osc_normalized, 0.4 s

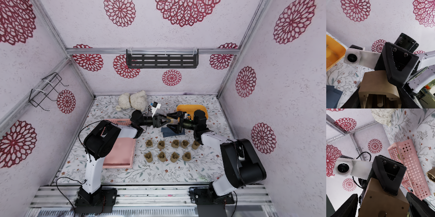R 360 -80 192, 33 93 -14, -37 0 -93, 71. L 364 -78 190, -3 -99 11, -71 10 69, 44. Camera -52 -41 799, 64 -1 -77, -1 -100 0

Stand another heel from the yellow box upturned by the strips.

[-0.066, -0.140, 0.031, -0.004, -0.036, -0.016, -0.65, -0.121, 0.166, -0.104, 0.245, 0.197, 0.126, 0.32]
